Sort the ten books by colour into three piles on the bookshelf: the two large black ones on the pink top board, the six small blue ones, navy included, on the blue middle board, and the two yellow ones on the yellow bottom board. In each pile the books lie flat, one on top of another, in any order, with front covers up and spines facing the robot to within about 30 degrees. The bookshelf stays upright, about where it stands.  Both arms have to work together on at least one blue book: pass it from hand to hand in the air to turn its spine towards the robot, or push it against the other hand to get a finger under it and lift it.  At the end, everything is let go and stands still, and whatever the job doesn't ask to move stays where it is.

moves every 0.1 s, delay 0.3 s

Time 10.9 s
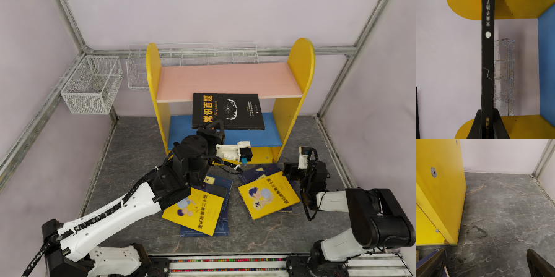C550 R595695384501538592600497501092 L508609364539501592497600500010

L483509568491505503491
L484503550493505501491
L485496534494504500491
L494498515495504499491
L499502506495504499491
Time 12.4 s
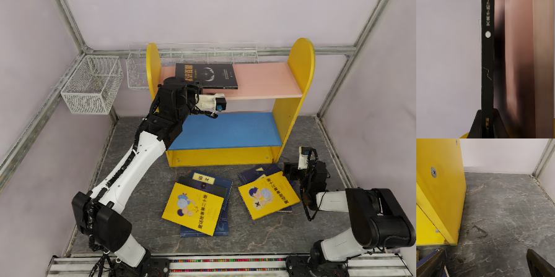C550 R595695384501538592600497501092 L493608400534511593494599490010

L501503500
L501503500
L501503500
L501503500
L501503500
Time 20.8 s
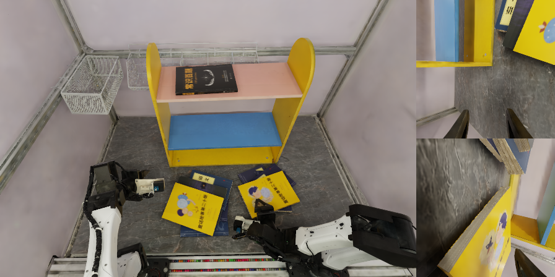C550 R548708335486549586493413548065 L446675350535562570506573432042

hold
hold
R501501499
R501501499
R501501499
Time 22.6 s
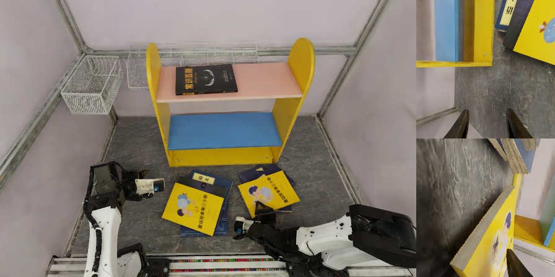C550 R549710334487550586490413549026 L446675350535562570506573432042

R499478497515499501487
R491473504511499502489
R480459515511501507489
R474456528509506511489
R471455537508510512490
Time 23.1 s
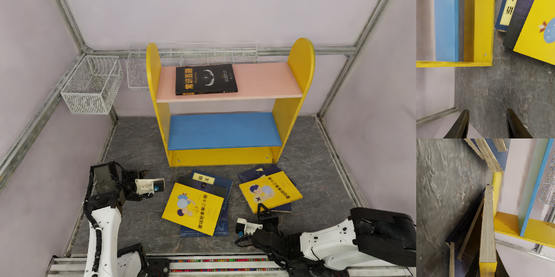C550 R549702333486533593486406531012 L446675350535562570506573432042

R477464529508509511490
R485474517507505508490
R493481507506502506490
R495482505506502506490
R494481505506502507490
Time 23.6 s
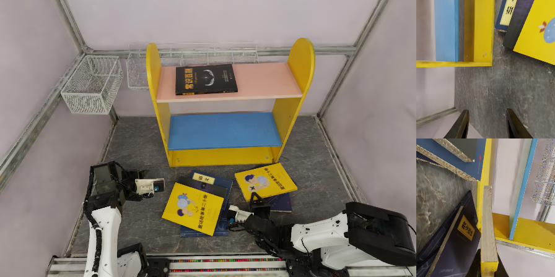C550 R542695342491530595492405529012 L446675350535562570506573432042

R495481505506503507490
R495482505506503507490
R496484505505503507490
R497486504504503506490
R498490503503502504490
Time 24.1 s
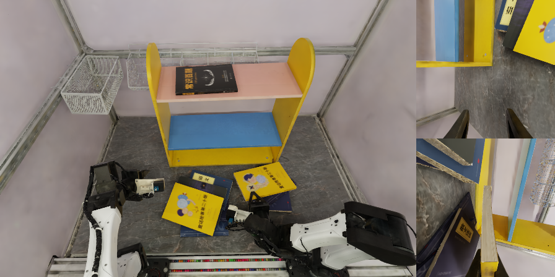C550 R541694342490528595492404528012 L446675350535562570506573432042

R500495502502501502490
hold
hold
R501503499
R501503499
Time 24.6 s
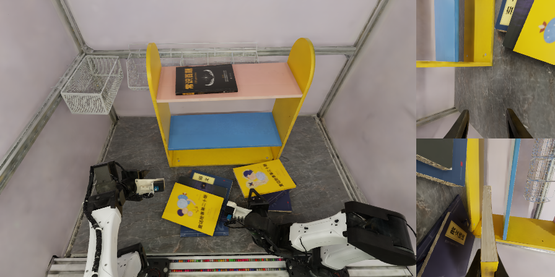C550 R540689344491524597498403524012 L446675350535562570507573432042

R501504499
R501503499
R501503499
R501503499
R501503499
R501503499
R501503499
R501503499
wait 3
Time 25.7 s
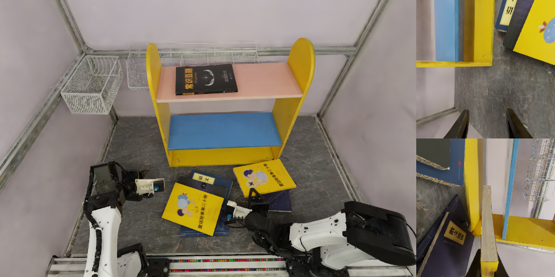C550 R541690344491524597498403523012 L446675350535562570507573432042

hold
R488502517498500500490
R476503535496499500490
R467501561496502501490
R460493575499503505490
R461492583502504506490
R466495584503503505490
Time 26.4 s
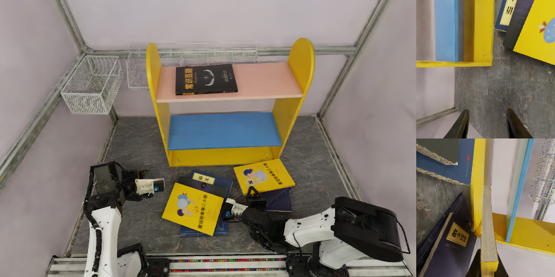C550 R539694352497529596493405529012 L446675350535562570507573432042

R470497584506503505490
R472497583508503506490
R473503567508502505490
R474509551507502505490
R479508530505500504490
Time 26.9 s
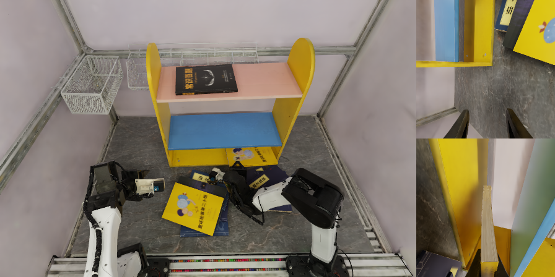C550 R528699386507529595497405530012 L446675350535562570507573432042

R484505518503499505490
R490496510503498505490
R491495506502498504490
R491495505502498504490
R491494505502498504490
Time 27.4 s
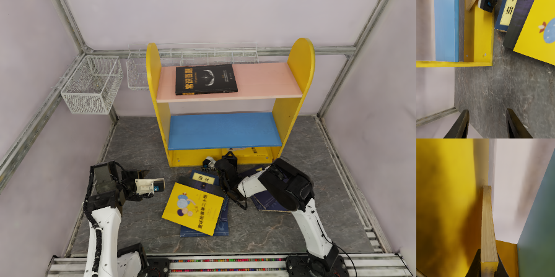C550 R523705399510527596499404527012 L446675350535562570507573432042

R491495505502498504490
R491495505502498504490
R492495504502498503490
R495494503502499503490
R497495502
R498495502
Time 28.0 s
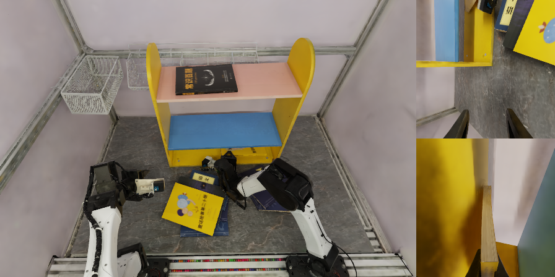C550 R522705399509527596500404527012 L446675350535562570507573432042

R499496501
R500496501
R500498500
hold
hold
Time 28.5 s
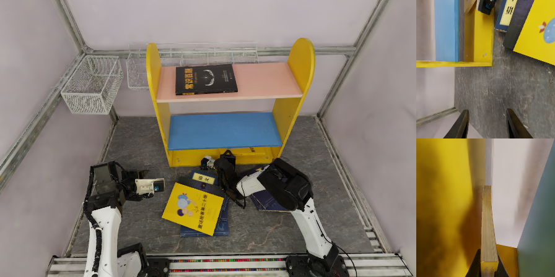C550 R521704400508526596501403526012 L446675350535562570507573432042

hold
hold
R503513497488500499529 L499500500500500500522
R505526494477499498529 L500500500501500500522
R505529493470499498522 L502508494498493503511
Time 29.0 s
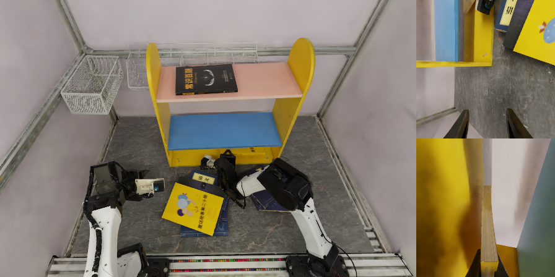C550 R521704400507526596502403526012 L446675350535562570507573432042

R507526492467499500500 L505516489495487506500
R507512493473501503500 L515520484496488507500
R508506493478502504500 L519520483497489507500
R507506477482502502500 L518521483498490507500
R505506464485500500500 L516520484499491507500
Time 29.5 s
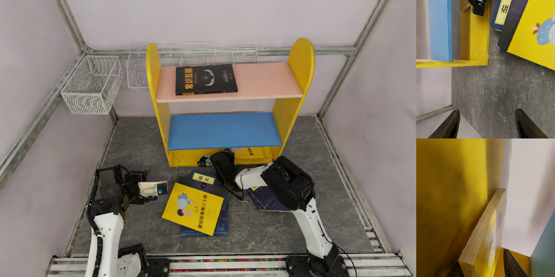C550 R520708402507546588504411546039 L450679346530565570506572431063

R505503450483493499500 L513518485501491506500
R505500441481486499500 L511519486501491505500
R524487439478480500500 L510517486503491505500
R544476443477478502500 L510516486504492505500
R562473444478477502500 L509514486506493504500
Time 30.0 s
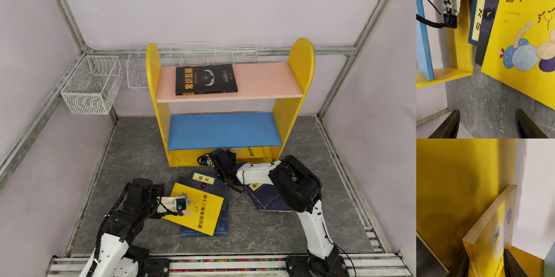C550 R521708393504559581505419559039 L462687337525568569500571430063

R573475447479477501500 L507512486507493503500
R571484441481476501500 L506511487509493502500
R566493435481474502500 L507510487510494501500
R560497429483474505500 L507511487512495500500
R556498428485475507500 L507511488513496499500
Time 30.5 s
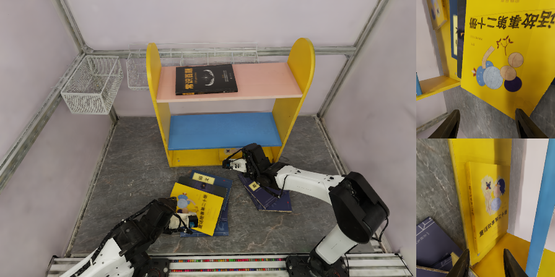C550 R545687380484568572501427568039 L471695328525568569492573432063

R550498428489479510500 L504513488513496498500
R543499429492482512500 L503512489514496497500
R539504439494490511500 L504507486513501498500
R535506450495497510500 L506504484512505500500
R513514463492496509500 L504497491509502499500
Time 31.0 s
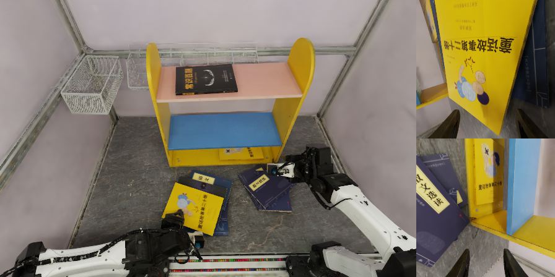C550 R578673364470564571499426567039 L476704318527562573483578440063

R494520472490492508500 L499495500507498498500
R480523477489490507500 L496493506506495497500
R482522480490492507500 L497493506505496497500
R484521482490493506500 L497494505505497499500
R486521482490494506500 L497495505504498500500
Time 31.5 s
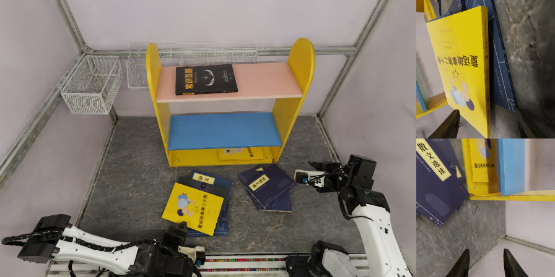C550 R591669357470560574504423564039 L478707313532558575478581446063

R488519484491496505500 L498496504504499501500
R492514487493497504500 L499497502
R495509492495499503500
R497503496
R499501498
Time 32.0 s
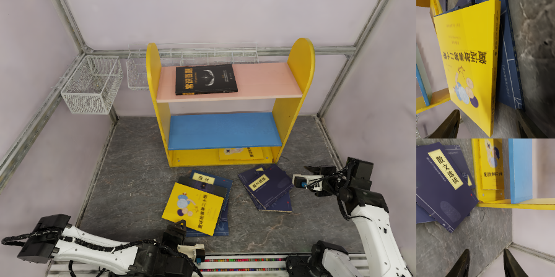C550 R588674353464563568504428569039 L477705314531555578481584449063

hold
hold
hold
hold
hold
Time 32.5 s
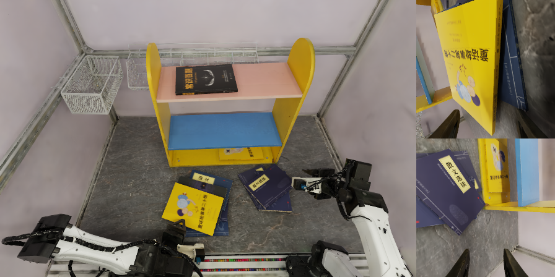C550 R587674352462564566505430571039 L477705314530554579480584450063

L513500504499503498500
L525500507499506496500
L527501513499506496500
L525503514499507498500
L516505517499504500500
L508507518499502501500
L507506512
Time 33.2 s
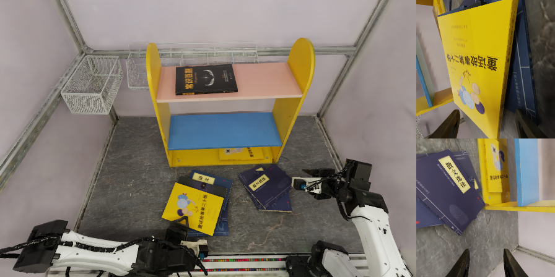C550 R587674352462564566505430571039 L480705319530554579482584450063

L509503504499504498500
L511500499499505497500
L509500498499505497500
L507501498499504498500
L507501498499504498500
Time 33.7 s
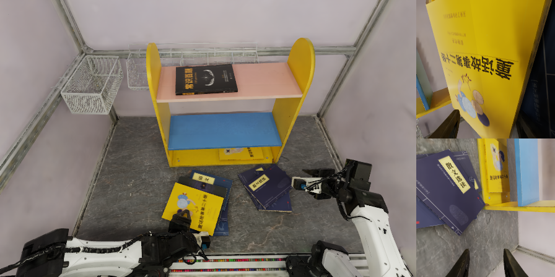C550 R587674352462564566506430571039 L480707324526555580481584449063

L505501499499503498500
L503501499
hold
hold
hold
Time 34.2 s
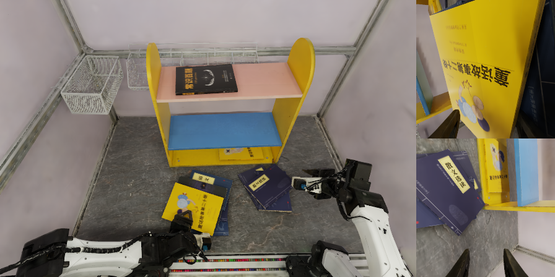C550 R587674352462564567505430571039 L482708323530555578479583449063

hold
hold
L494491501505498501460
L489482501510496501460
L490473501514496500460
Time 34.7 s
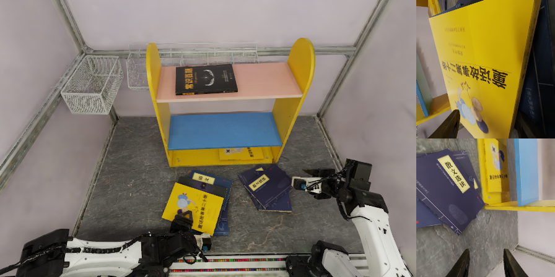C550 R587674352462564567505430571039 L482708323530555578480583449063

L490470500515495499475
L492468500515496498485
L494468499514497499487
L509460504510497494488
L523452509507496490489
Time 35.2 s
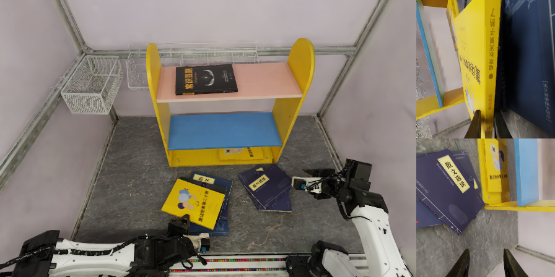C550 R587674352462564567505430571039 L481700322533544584484590459013

L532455522504492491490
L537461533503488493490
L541471543503486495491
L547475546503487494491
L543481543503490495491
